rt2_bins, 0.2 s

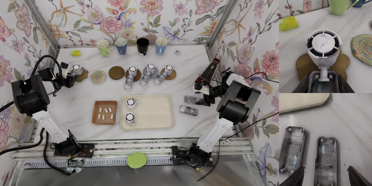R 332 -357 49, 8 59 -80, 99 -12 0, 73. L 442 423 44, 80 -31 -51, -37 -93 -1, 42. Camera -137 -41 878, 50 3 -87, 7 -100 0

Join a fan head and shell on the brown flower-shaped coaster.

0 128 127 128 128 128 128 57 128 128 128 129 128 128 255
